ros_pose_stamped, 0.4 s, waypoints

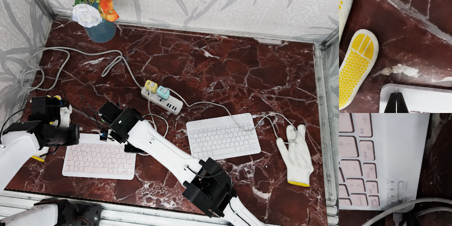R 259 120 13, -1 0 -100, 100 9 -1, 26. L 247 355 20, 15 3 -99, 20 -98 0, 0. Camera 141 2 777, 29 3 -96, 12 -99 0
right_pose: {position: {x: 0.2589, y: 0.1202, z: 0.0131}, orientation: {x: -0.676, y: -0.737, z: 0.002, w: 0.003}}
right_gripper: {position: 0.0263}
left_pose: {position: {x: 0.2470, y: 0.3550, z: 0.0201}, orientation: {x: -0.992, y: -0.098, z: -0.077, w: 0.009}}
left_gripper: {position: 0.0000}

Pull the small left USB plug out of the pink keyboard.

right_pose: {position: {x: 0.2606, y: 0.1170, z: 0.0084}, orientation: {x: -0.682, y: -0.732, z: 0.007, w: -0.002}}
right_gripper: {position: 0.0000}
left_pose: {position: {x: 0.2442, y: 0.3540, z: 0.0033}, orientation: {x: -0.992, y: -0.098, z: -0.078, w: 0.010}}
